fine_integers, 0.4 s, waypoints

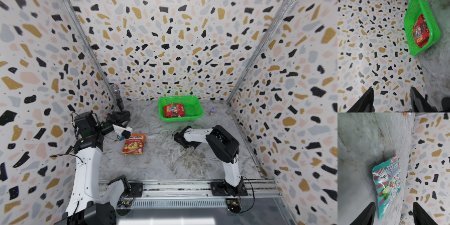R 305 -205 72, 44 -79 -42, 13 -40 90, 51. L 302 273 327, 73 -66 -19, -15 11 -98, 52. Camera -57 64 791, 64 -2 -77, -1 -100 2
30516,-20506,7162,19781,4296,3732,5090,30238,27331,32667,-8713,19037,-15918,5242

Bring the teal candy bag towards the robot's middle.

30212,-21680,6458,19158,4606,3102,4998,30240,27338,32657,-8716,19040,-15908,5316
